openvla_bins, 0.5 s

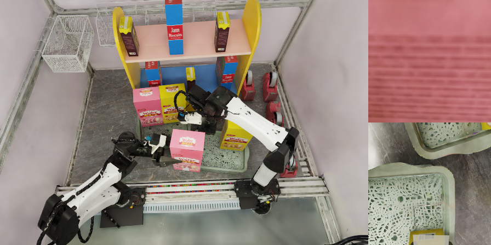R 85 24 857, -7 38 92, 17 -91 39, 22. L -17 108 755, 99 7 -10, -11 87 -48, 61. Camera 992, -2 -47 -88

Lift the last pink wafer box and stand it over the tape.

140 153 165 121 143 115 46 128 127 127 129 128 128 135
